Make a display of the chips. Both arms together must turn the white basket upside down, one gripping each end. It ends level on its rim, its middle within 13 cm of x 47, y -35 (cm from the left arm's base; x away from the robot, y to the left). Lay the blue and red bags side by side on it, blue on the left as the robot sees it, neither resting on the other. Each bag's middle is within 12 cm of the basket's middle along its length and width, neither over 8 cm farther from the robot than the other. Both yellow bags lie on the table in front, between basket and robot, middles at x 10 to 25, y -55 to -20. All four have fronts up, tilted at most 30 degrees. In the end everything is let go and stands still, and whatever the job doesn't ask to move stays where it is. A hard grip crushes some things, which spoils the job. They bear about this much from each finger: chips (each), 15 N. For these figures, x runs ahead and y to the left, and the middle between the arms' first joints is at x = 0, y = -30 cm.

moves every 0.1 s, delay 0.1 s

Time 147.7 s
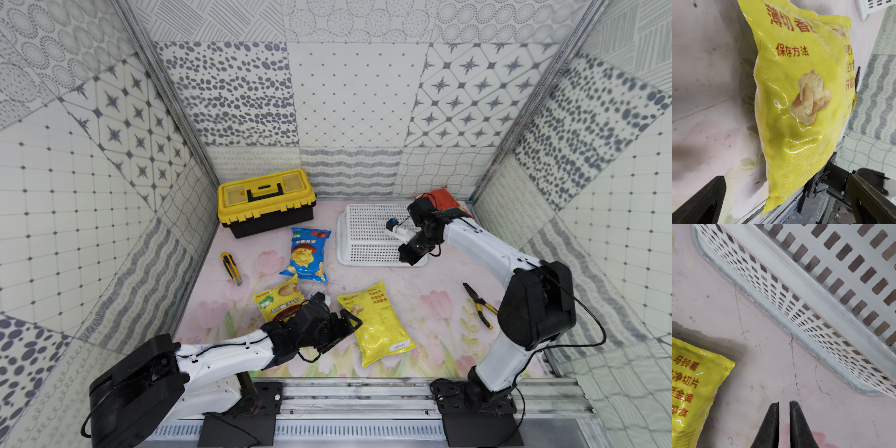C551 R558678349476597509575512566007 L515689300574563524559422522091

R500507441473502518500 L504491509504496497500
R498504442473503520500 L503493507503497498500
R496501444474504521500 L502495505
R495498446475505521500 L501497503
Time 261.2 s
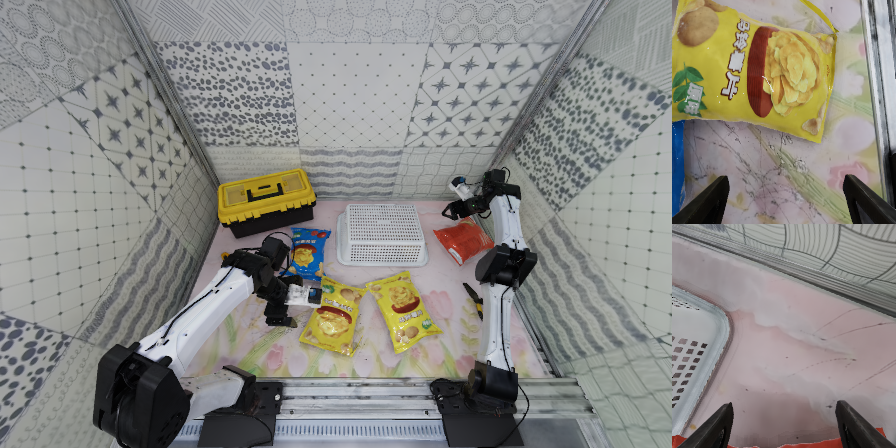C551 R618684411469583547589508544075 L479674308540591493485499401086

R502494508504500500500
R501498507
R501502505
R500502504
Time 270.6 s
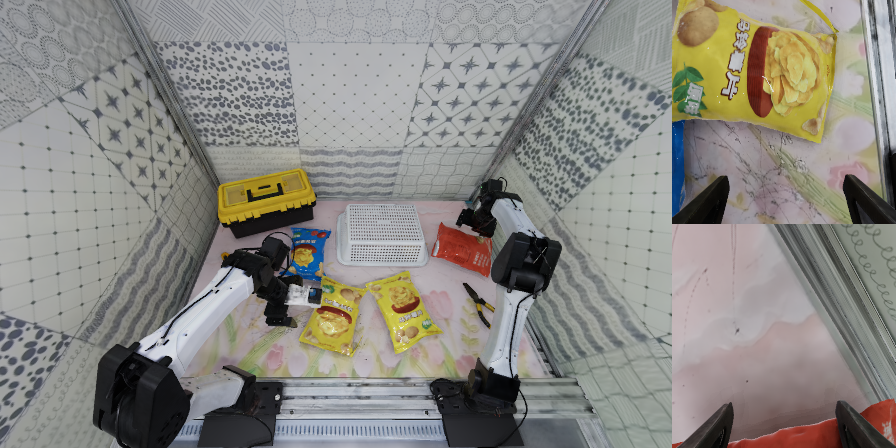C551 R636692393515595528586501449075 L479674308540591493485499401086

R508499498500509499500
R506499501500506499500
R505499502500504499500
R505499502
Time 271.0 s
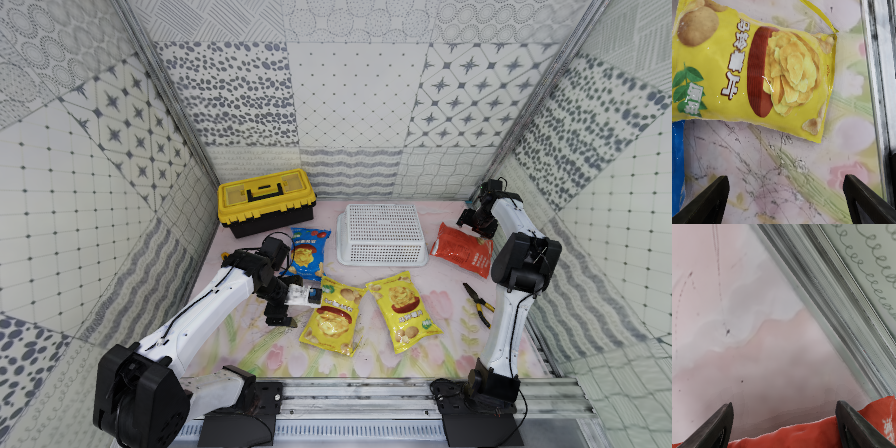C551 R637691391517595526582501443075 L479674308540591493485499401086

R505500503
R505502503
R505502503
R503505502
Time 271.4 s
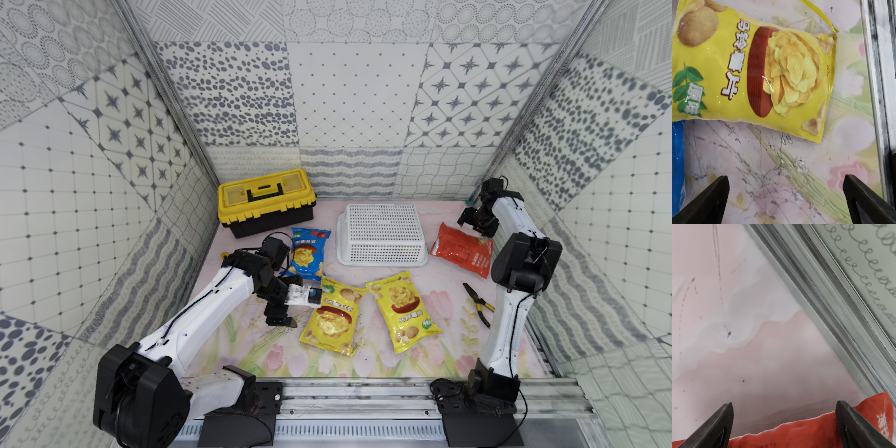C551 R637690392518595526581501442075 L479674308540591493485499401086

R502506500
R501505500
hold
hold
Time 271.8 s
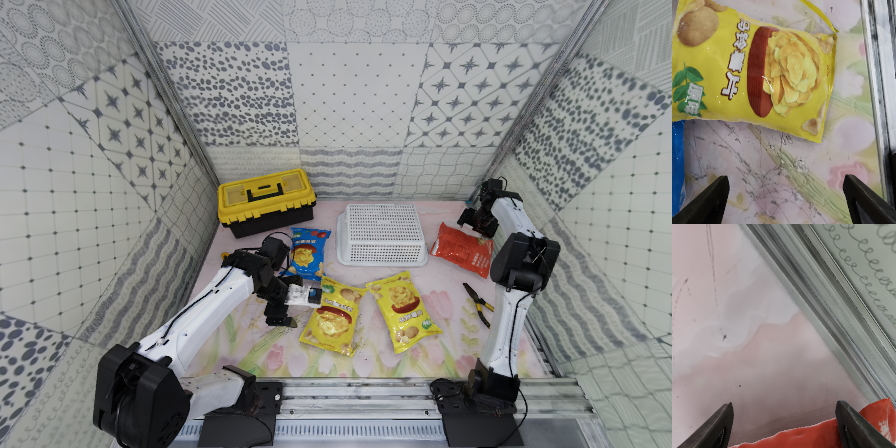C551 R638692392518595525581500441075 L479674308540591493485499401086

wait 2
R500499497501501500500
R500499493501503500500
R500500490501504500500
R500495489501505500500
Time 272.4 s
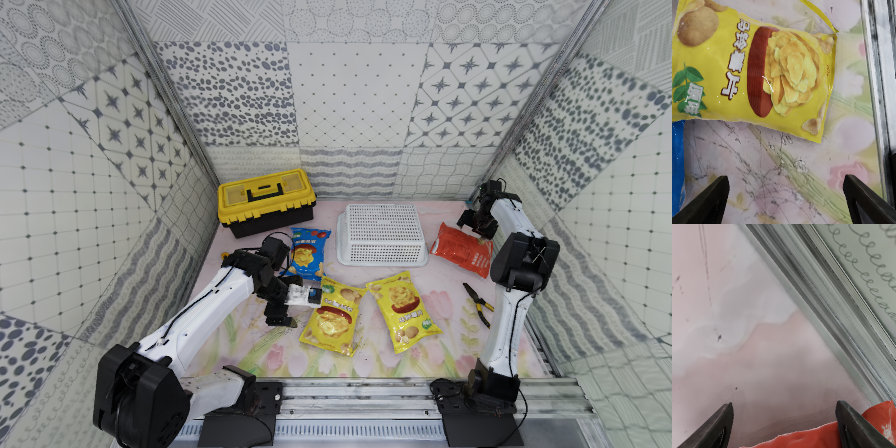C551 R638694391518595524580499440075 L479674308540591493485499401086

R500485493503504499500
R501478496505503499500
R501477497505502498500
R501479498504502499500
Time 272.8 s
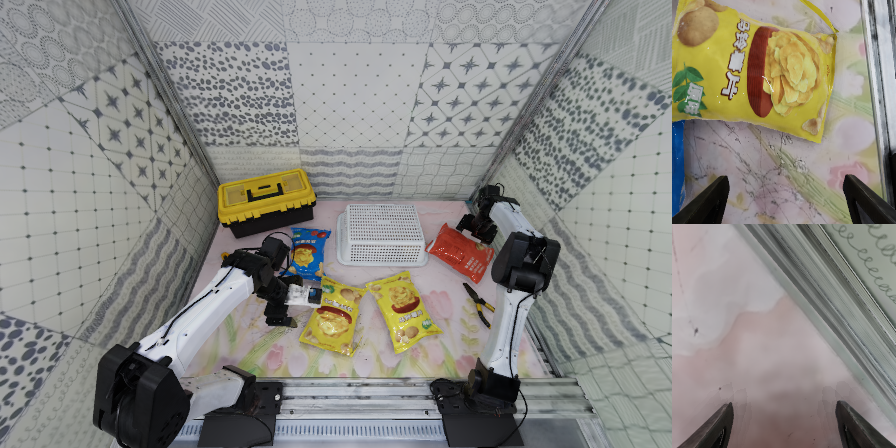C551 R638697388519596521578499437075 L479674308540591493485499401086

R501480500505501498500
R501481501505501498500
R503476503507499496500
R504470506508498496500
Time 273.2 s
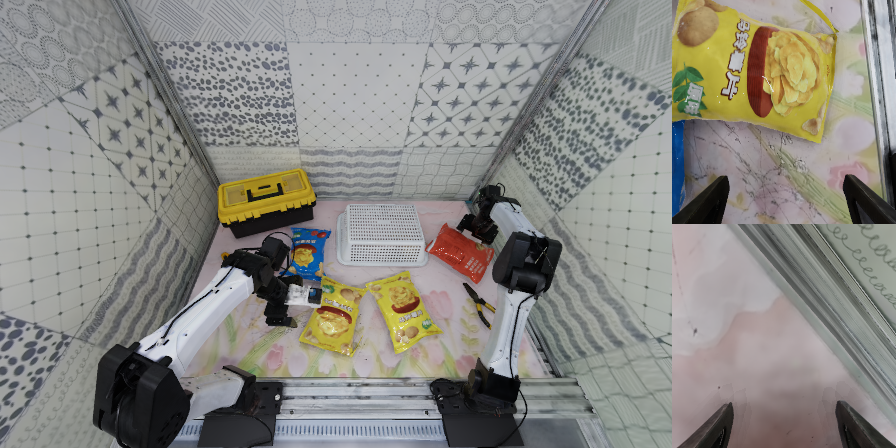C551 R638696388520596522577499436075 L479674308540591493485499401086

R504462509509495495500
R504455512510492494500
R497448511511488493495
R491441512512485493495
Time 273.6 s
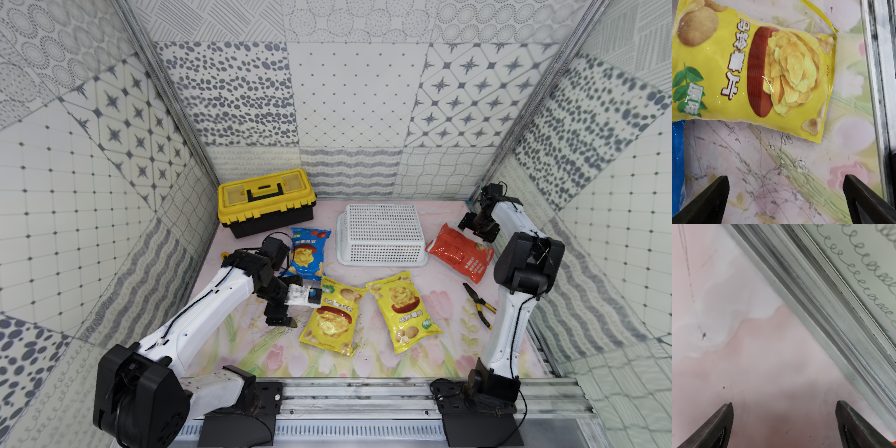C551 R639693389521594525579499438074 L479674308540591493485499401086

R478439511513481494495
R469444508511478495495
R456459508508476497495
R448471510505475499495
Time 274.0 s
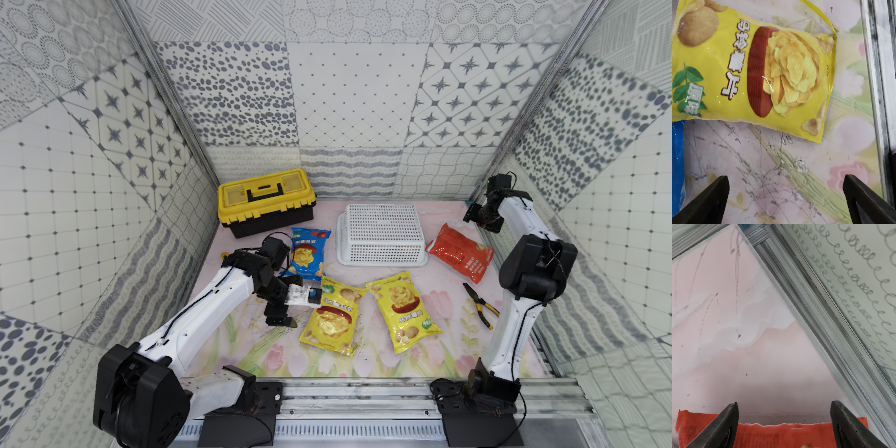C551 R637679391523590536586499449066 L479674308540591493485499401086

R444480509503475500495
R445483507503477500495
R456482504503481500495
R456481502503482501495
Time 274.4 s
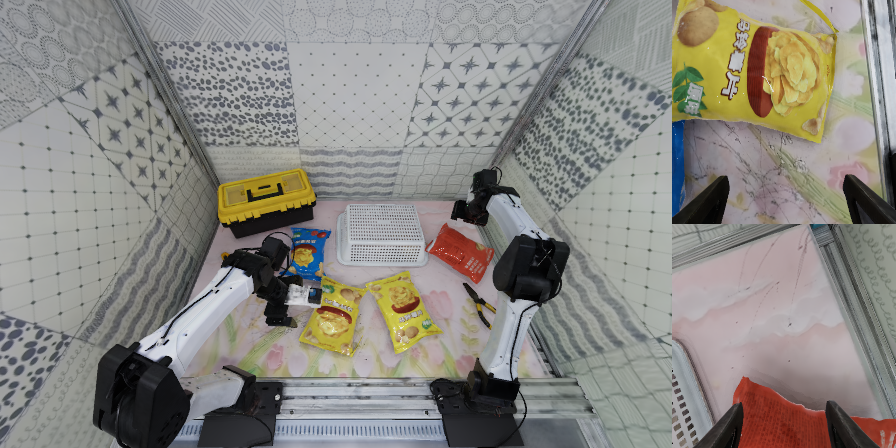C551 R620678395514590541595499470058 L479674308540591493485499401086

R454479502504482501495
R463479501504485501495
R461482499504485501495
R463485498503486501495
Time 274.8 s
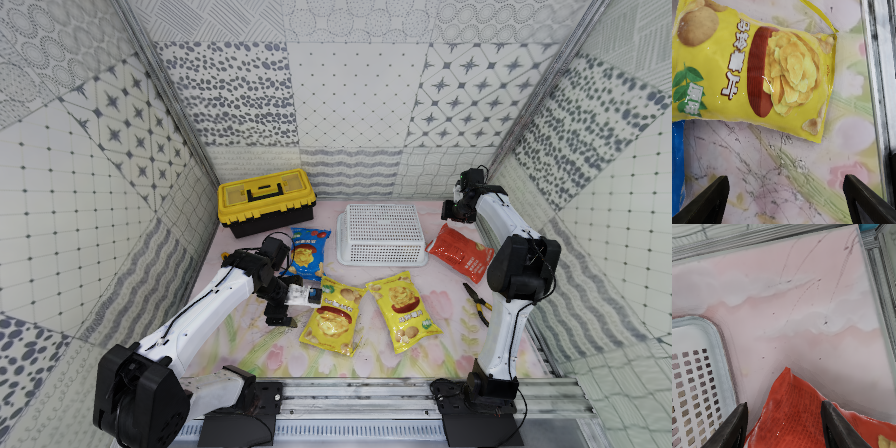C551 R610677396508590542598499482051 L479674308540591493485499401086

R470486497503489501495
R471489498503489501495
R474491498503490501495
R476492498503491501495
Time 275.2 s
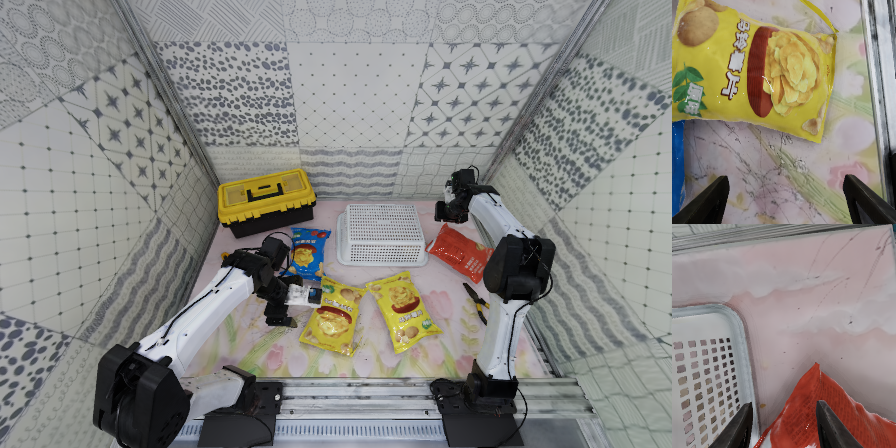C551 R604678396505591541599499488045 L479674308540591493485499401086

R478490500503492501495
R480489500504492502495
R482490500504493502495
R483492500503493502495
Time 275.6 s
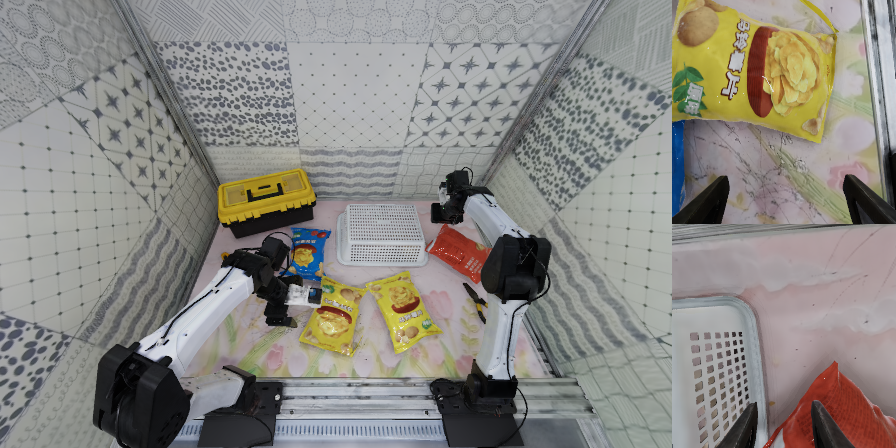C551 R600680396503591541600499493037 L479674308540591493485499401086

R482493500503493501495
R481493500503493501495
R484493500503494501495
R487493499502495501495
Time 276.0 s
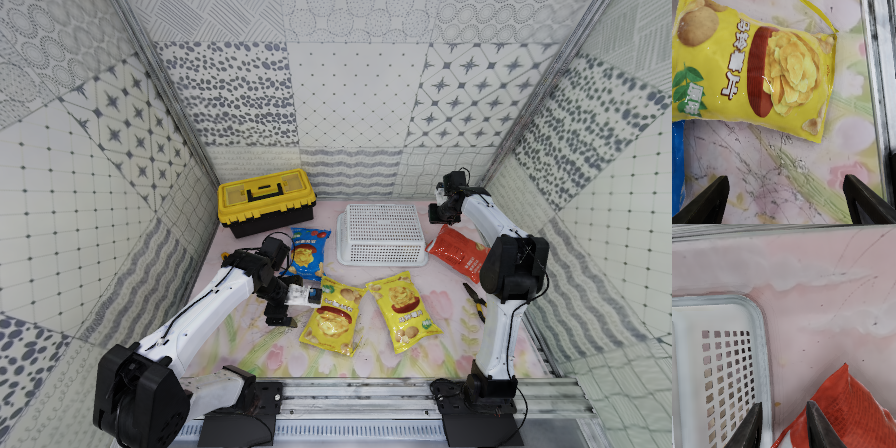C551 R598680396503591541600499495031 L479674308540591493485499401086

R490493499502495501495
R491493499502495501495
R491493499502496501495
R491493499502496502495
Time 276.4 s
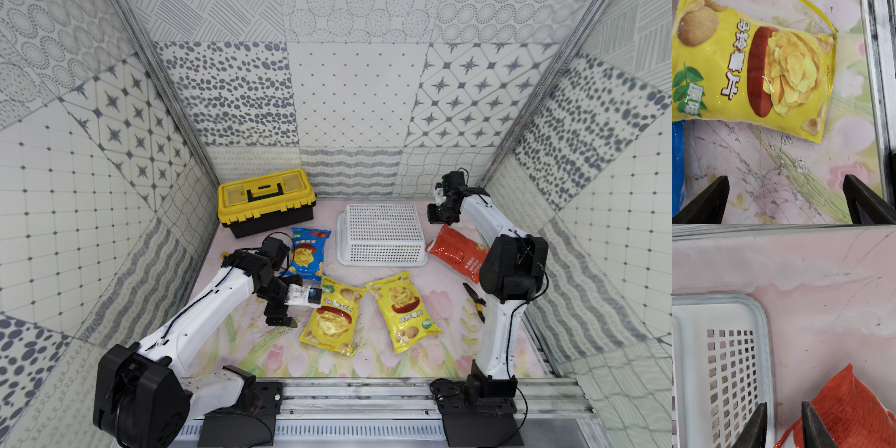C551 R597680396502591541600499496024 L479674308540591493485499401086

R492493499502496502495
R494492499502497501495
R496490500503498501495
R498490501503499500495
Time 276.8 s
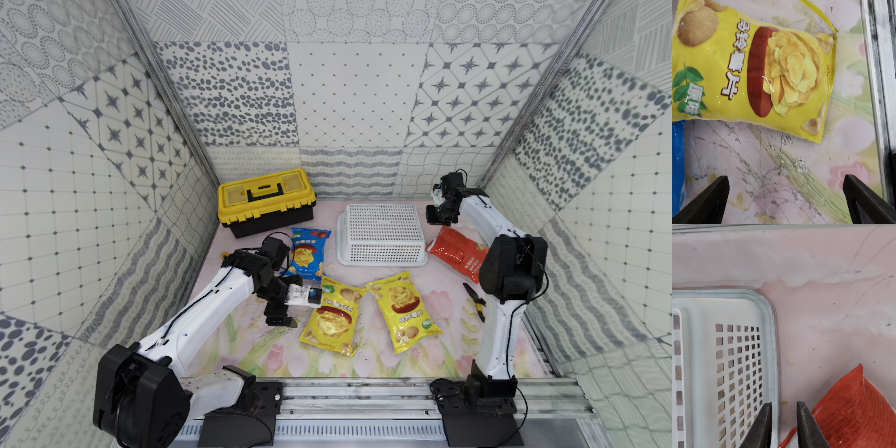C551 R595681395500591541600501499017 L479674308540591493485499401086

R499493502
R501498501
R501502500
R501502500
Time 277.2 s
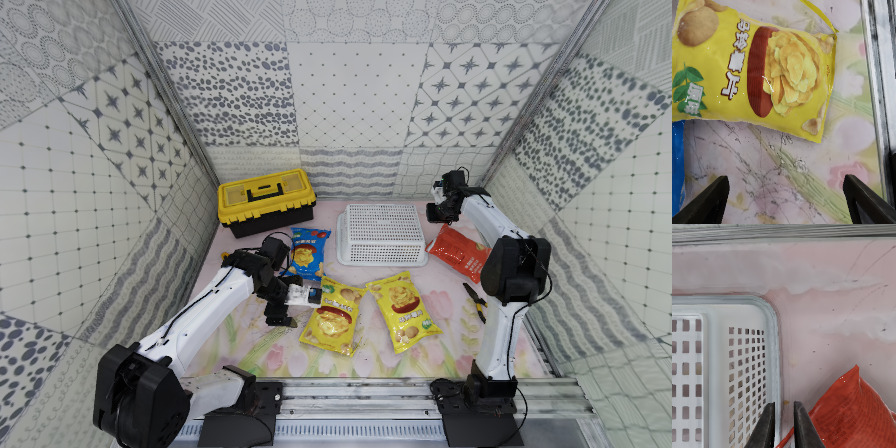C551 R595678396499590543600501500013 L479674308540591493485499401086

R501502500
R501502500
R501502500
R501502500
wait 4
R499509500
R498516500
R496520500
R493521499
R490516501
R488512502
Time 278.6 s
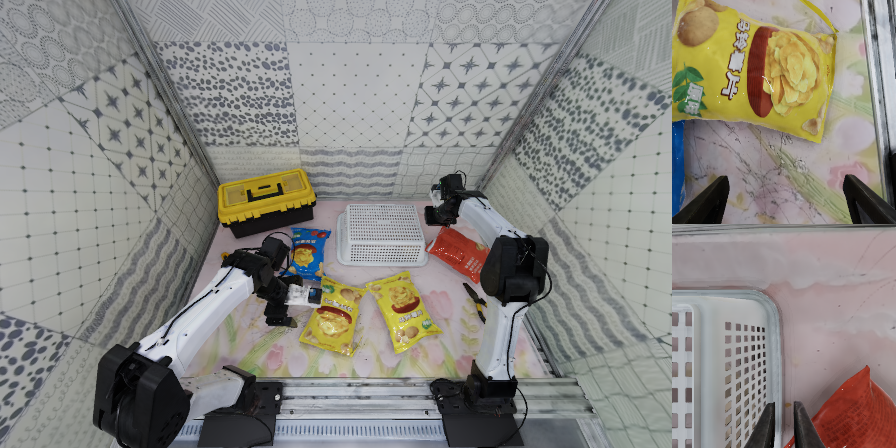C551 R593682395499590543600501500013 L479674308540591493485499401086

R488510502
R488510501
R488511499499503500500
R489511499498503500500
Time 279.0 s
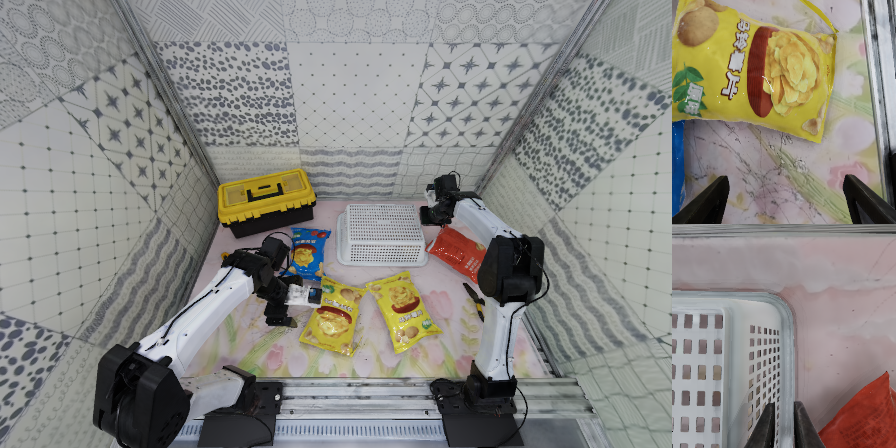C551 R589682396498590544600501502013 L479674308540591493485499401086

R489512499498503500500
R490511499498503500500
R494511499498503500500
R494512499498503500500
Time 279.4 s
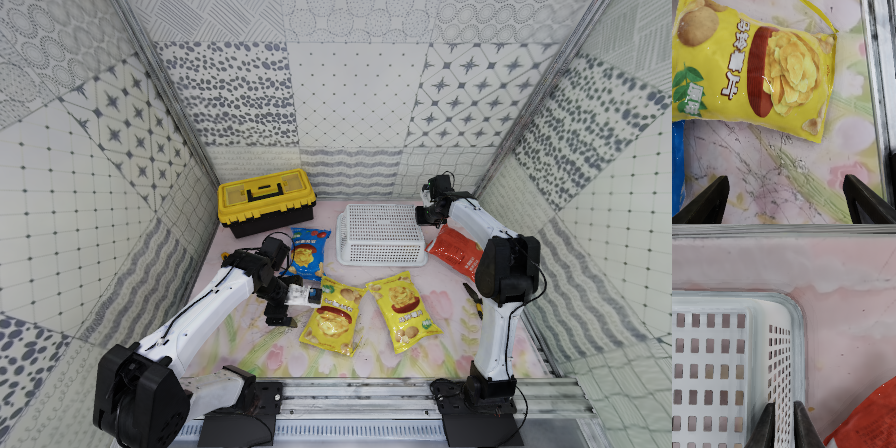C551 R586682396499590544600500502013 L479674308540591493485499401086

R492512499498502501500
R491512499
R489512499
R488512500
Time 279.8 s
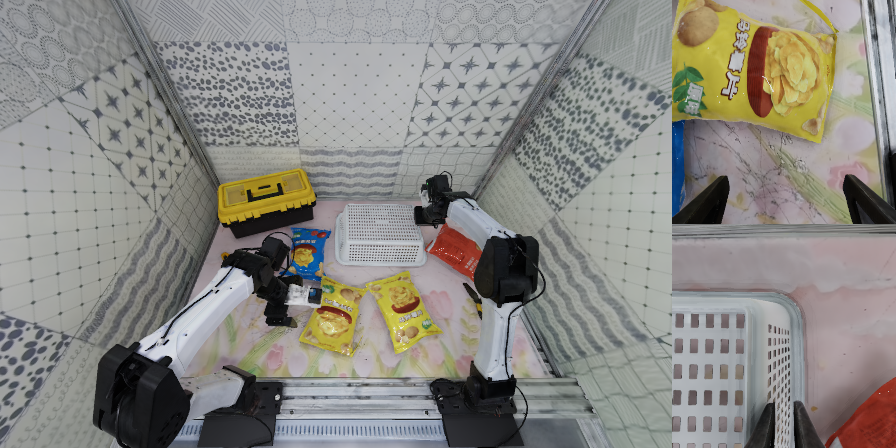C551 R585682396499589545600500501013 L479674308540591493485499401086

R488512500
R491512500
R494512500498502501500
R497512501498502501500
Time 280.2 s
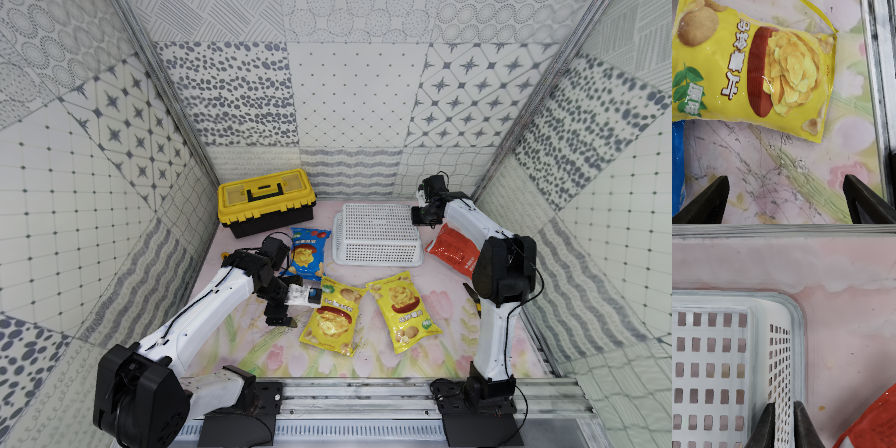C551 R582682396499589545600500502013 L479674308540591493485499401086

R497512500498502501500
R497512501
R497512501
R497511501
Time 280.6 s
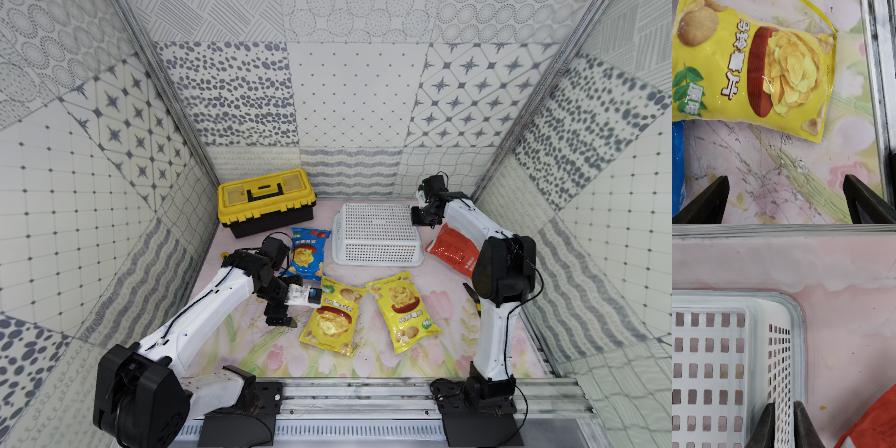C551 R582683396500590544600500500013 L479674308540591493485499401086

R497507501
R498501501
R499498501
R500497501
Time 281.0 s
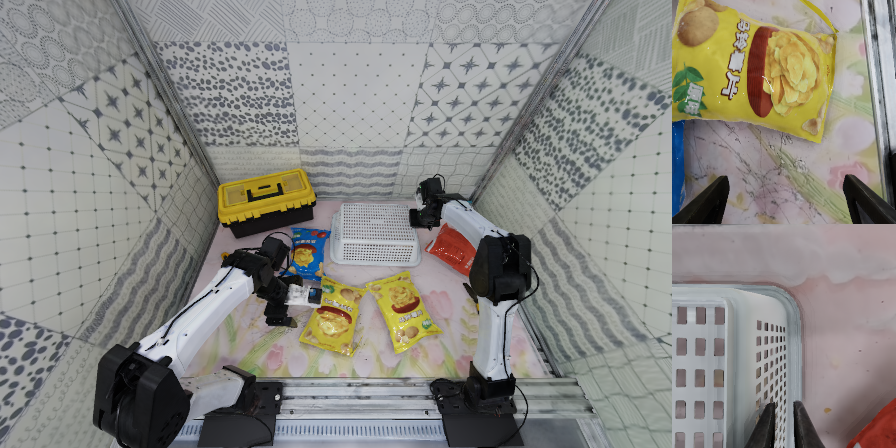C551 R581685395500591542600500499013 L479674308540591493485499401086

R500497501
R500497501
R500497501
R500498501
R500498501
R501498501
R500498501
R497498500
R494498500
R493499500
R493499500
R497500499
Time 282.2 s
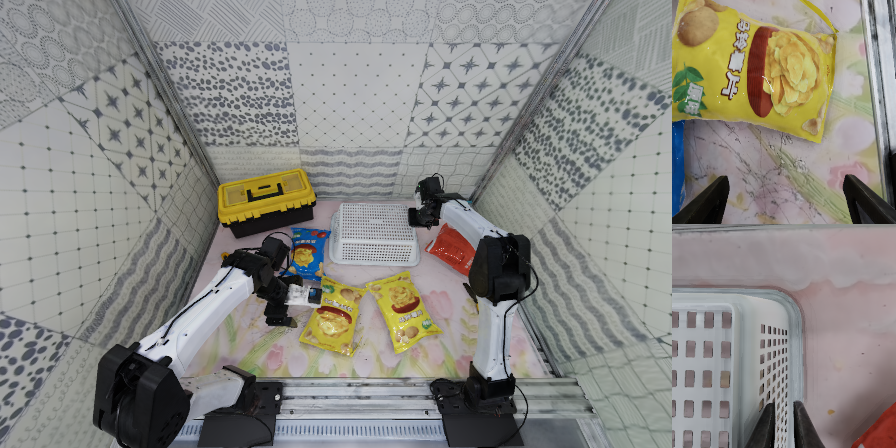C551 R580684396499590544600501500013 L479674308540591493485499401086

R501501498
R506498498500501500500
R510494498
R518485496503499498506
R525476494505496497506
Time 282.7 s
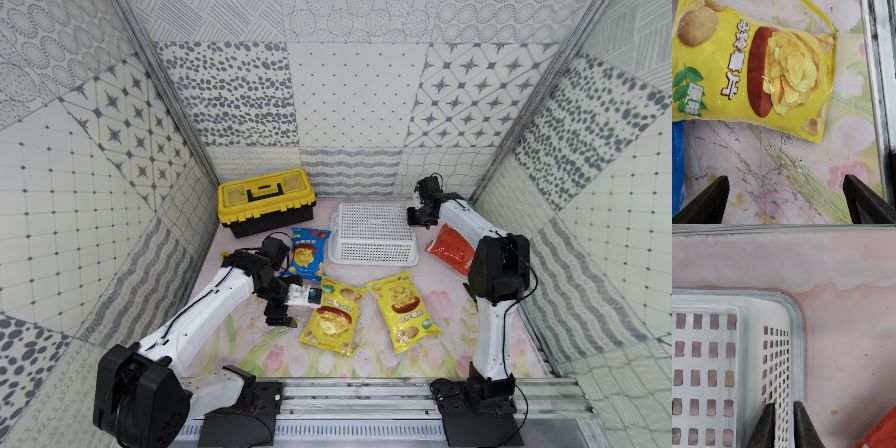C551 R579684396499590544600501500014 L479674308540591493485499401086

R532466491507491494516
R538456488510488492512
R540456486512484489517
R540461483512481488511
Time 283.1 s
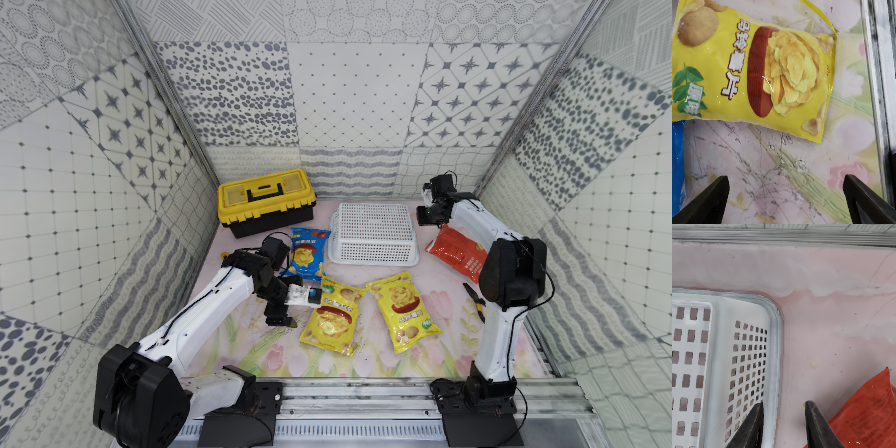C551 R590675394500587550600495507035 L479674308540591493485499401086

R528474488509484490506
R522482490507485490511
R519486490507485490511
R519487485506484490506
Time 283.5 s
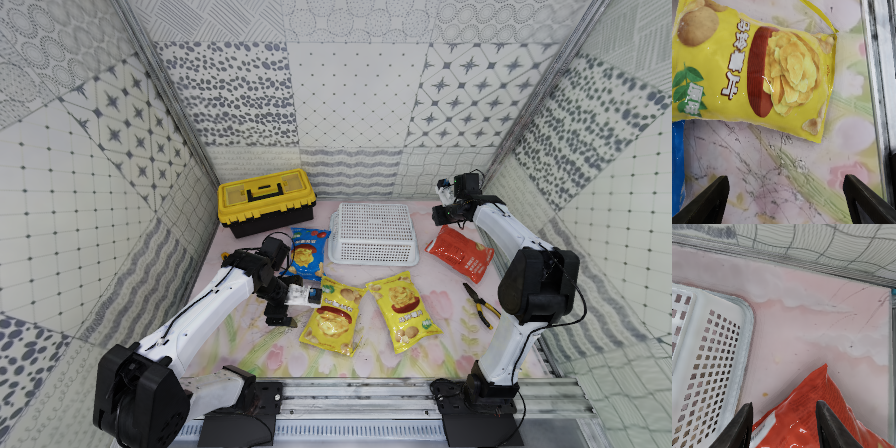C551 R598670391501583556598487518048 L479674308540591493485499401086

R522483484507484490500
R526479485509485489511
R525480485510484488511
R523483484509483488506
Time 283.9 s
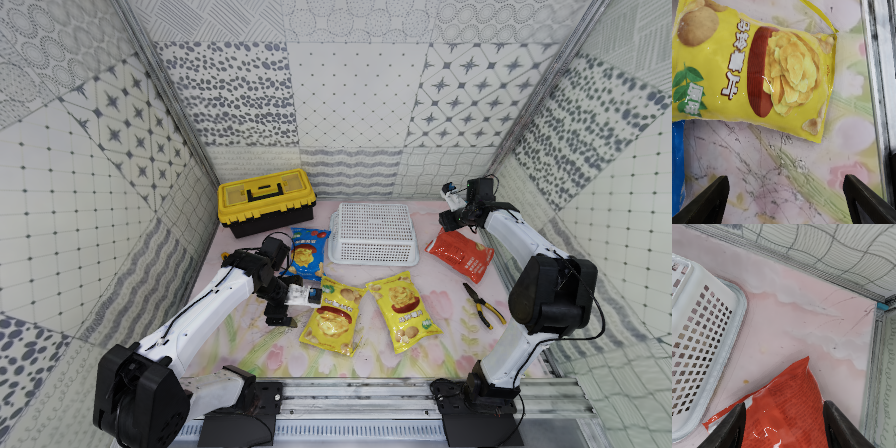C551 R604667387500580560593478530059 L479674308540591493485499401086

R521484484509483488500
R521486484509483488509
R520488484509484487509
R519489484509484487505
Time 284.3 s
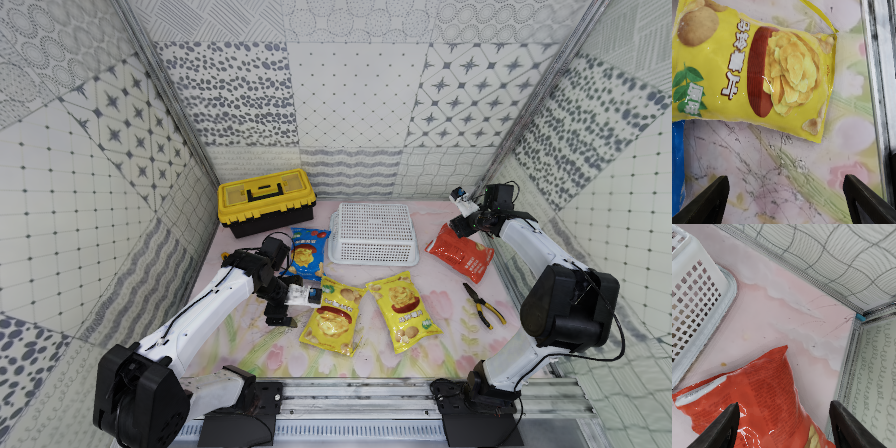C551 R612665382500576565585467540068 L479674308540591493485499401086

R518490484509484487500
R517491484509484487508
R517492483510483487508
R516493483510483487505
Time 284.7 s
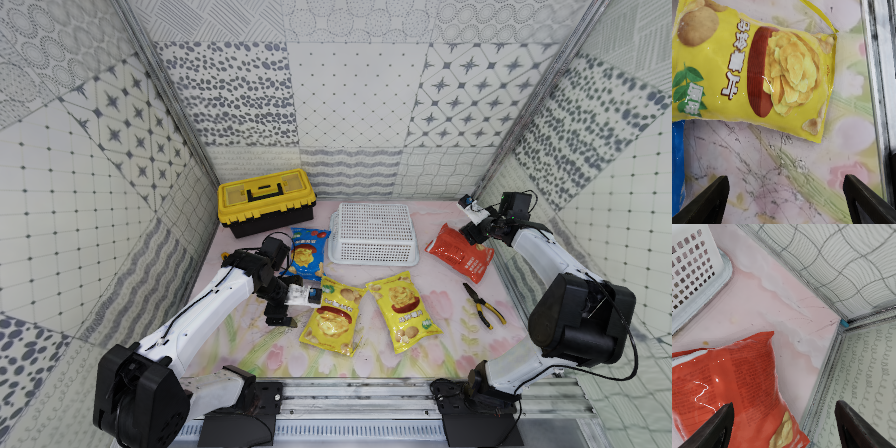C551 R619664378499572569576455548075 L479674308540591493485499401086

R516494482510483486500
R515494483510483485508
R514495482510483485508
R514496482511483485500
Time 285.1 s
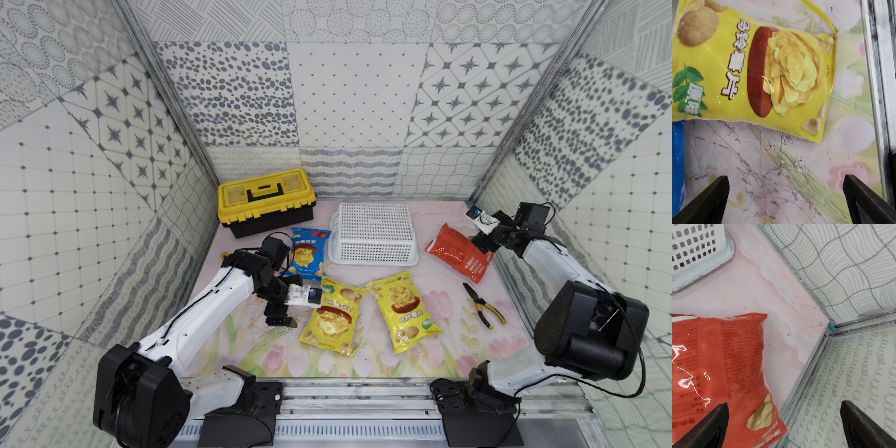C551 R626664373498567574561442554085 L479674308540591493485499401086

R514497481511483485500
R512498481511483485506
R511498482511483485506
R509498482511483484500
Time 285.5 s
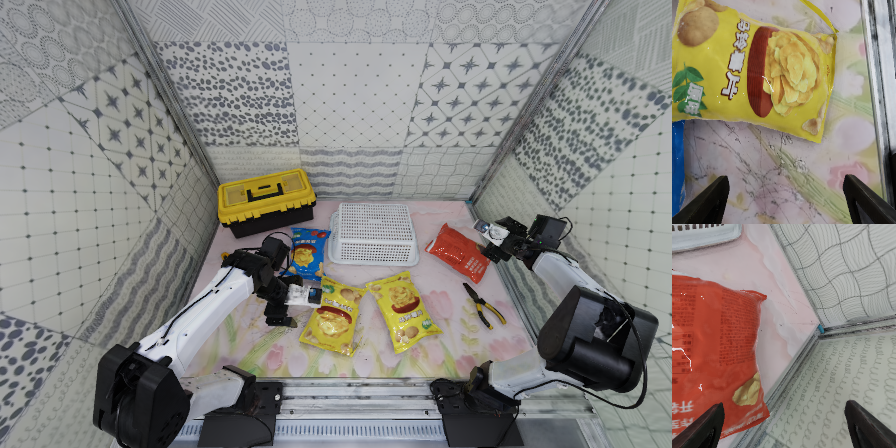C551 R632666367496561579546431556091 L479674308540591493485499401086

R509498482511484485500
R510501480512483483500
R512504478514482481500
R511509479515483480500
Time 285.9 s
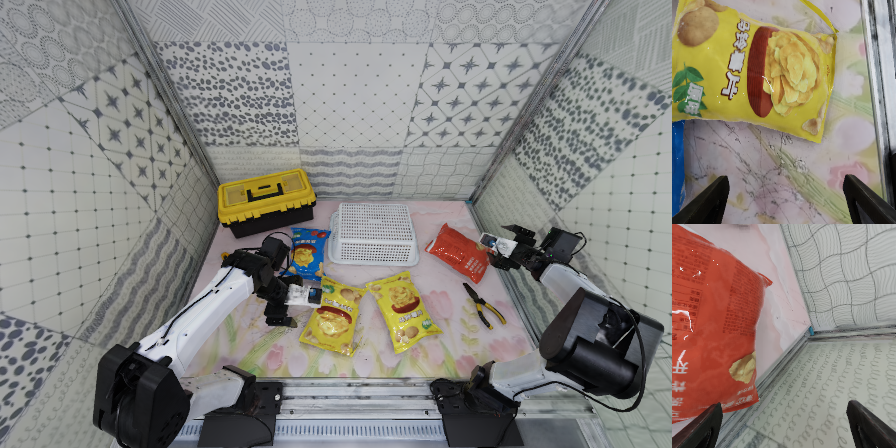C551 R637668363494556583532422555091 L479674308540591493485499401086

R508512482516484481500
R504517487515485483500
R503520490513487486500
R502520491510490488500
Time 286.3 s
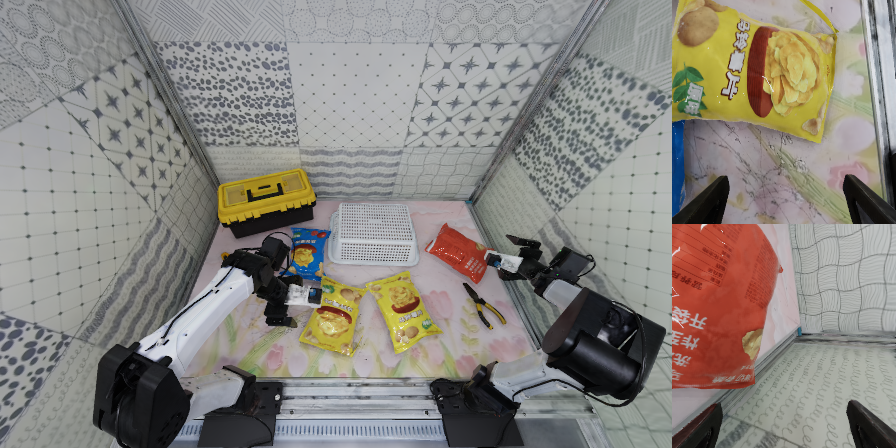C551 R642672358492546588512412547091 L479674308540591493485499401086

R500516493509492491500
R498512494507494493500
R497511495506495495500
R497512494504496496500
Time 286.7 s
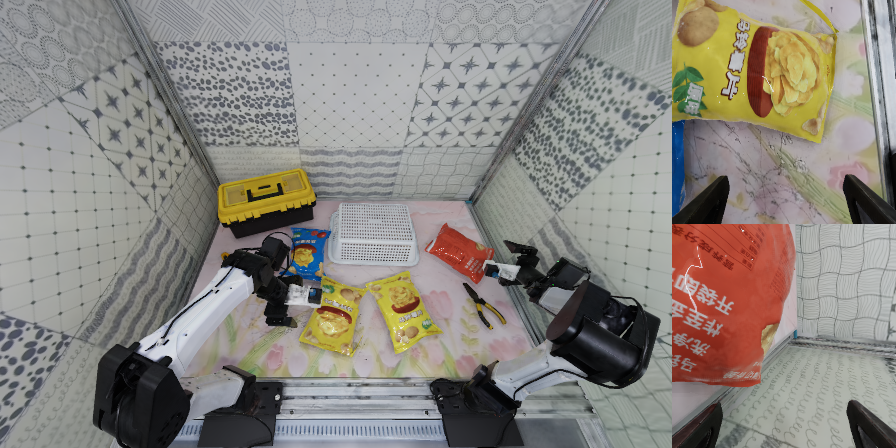C551 R643677357490540591502409540091 L479674308540591493485499401086

R498513493503497497500
R498514492502498498500
R498515492502498499500
R497513492
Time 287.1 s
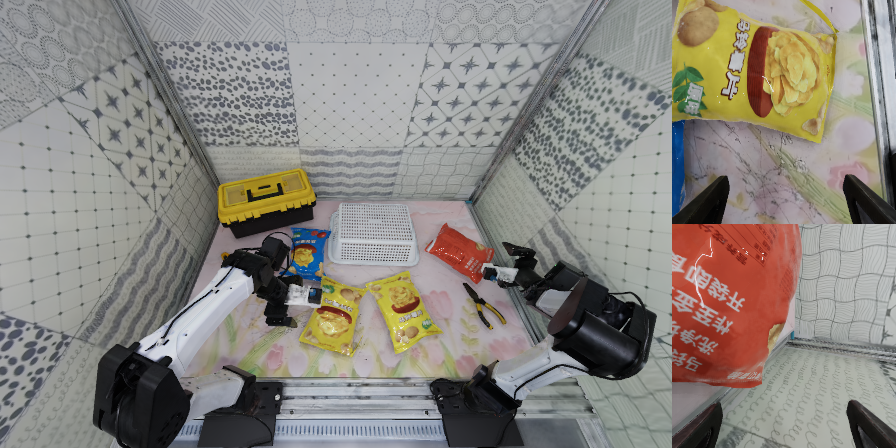C551 R643679357490537592498407537091 L479674308540591493485499401086

R497511492
R496508492
R496507492
R496509492
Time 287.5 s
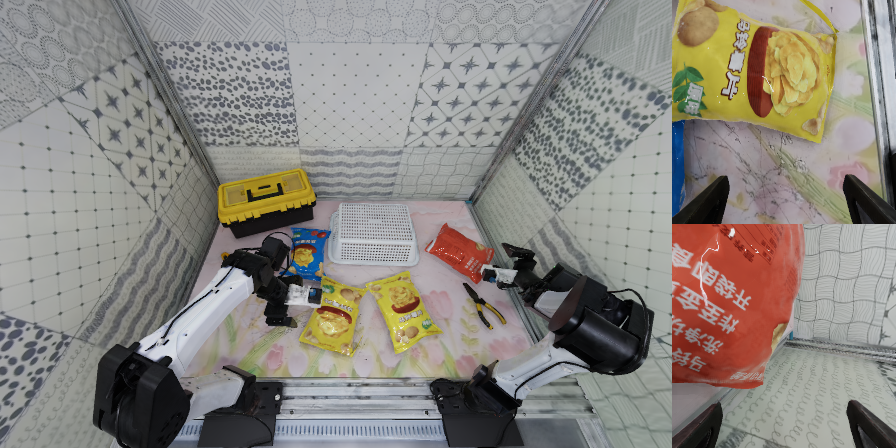C551 R643680357490535593496406535091 L479674308540591493485499401086

R496509492
R497508493
R498505496
R498503498
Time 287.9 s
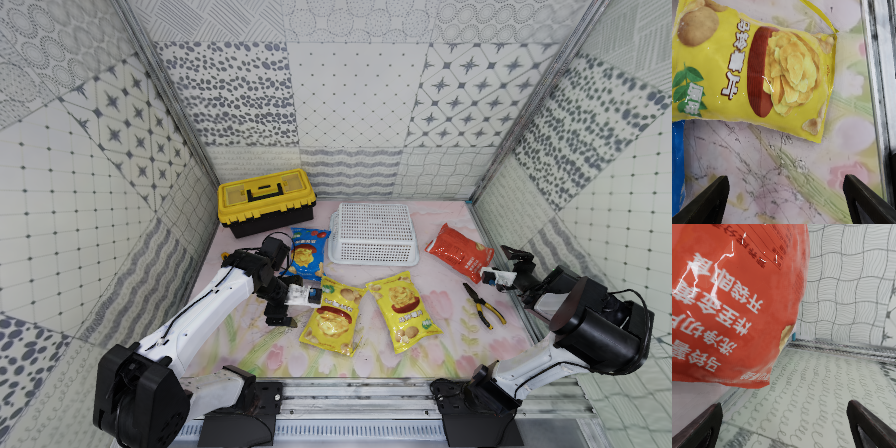C551 R643682356489536593497407536091 L479674308540591493485499401086

R499502499
hold
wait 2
R500505499501500500500
R500511498502499500500
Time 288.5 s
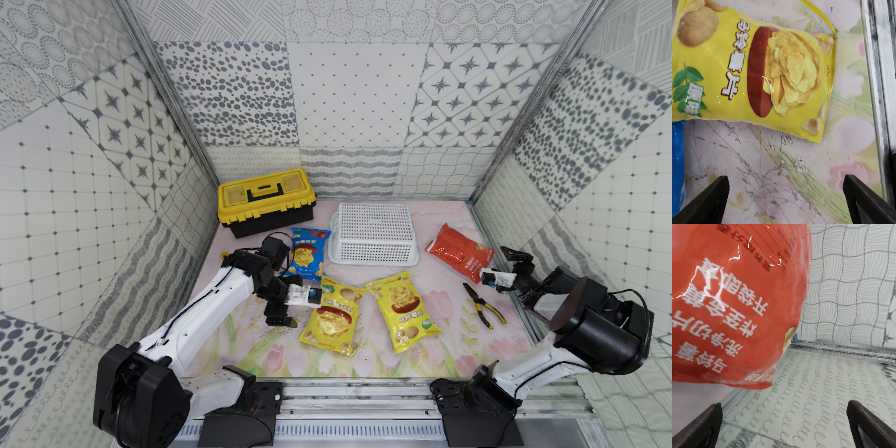C551 R642682355488536593497407536091 L479674308540591493485499401086

R500514498
R500512499503499500500
R500505501505499499500
R500502503505499498500
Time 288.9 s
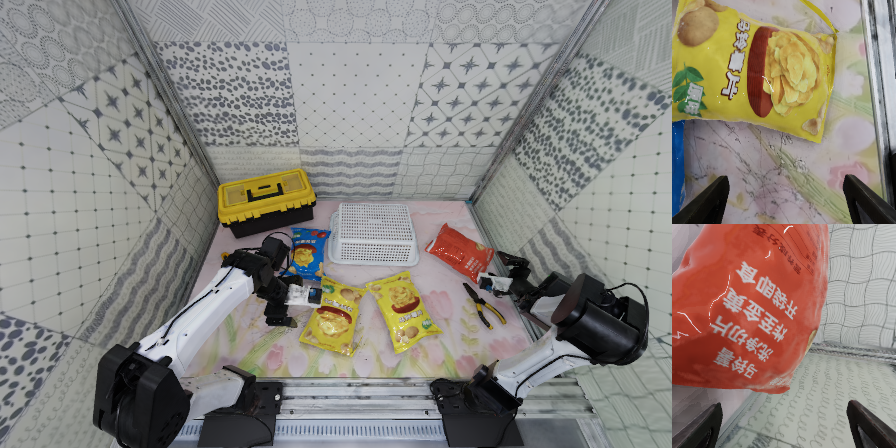C551 R642689354487535593498406535091 L479674308540591493485499401086

R499500505504499499500
R499498507503499500500
R497497509503499500500
R497497510
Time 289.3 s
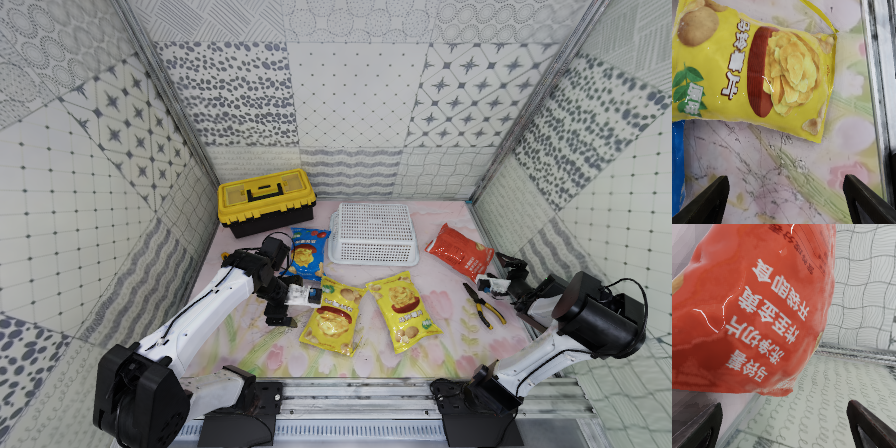C551 R642690355487533593496406533091 L479674308540591493485499401086

R497496513502499501500
R496495515502498501500
R498494516
R499493516
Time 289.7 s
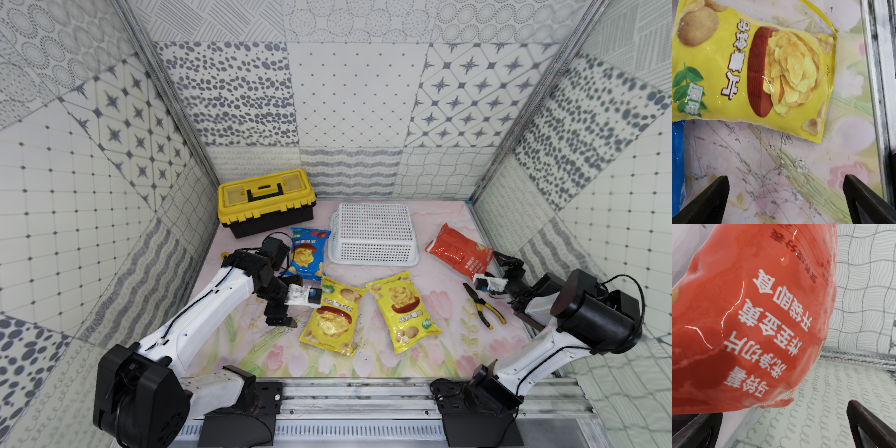C551 R640690357484532593496405532091 L479674308540591493485499401086

R499494514502499500500
R500495514
R501495514
R500494515501500500500
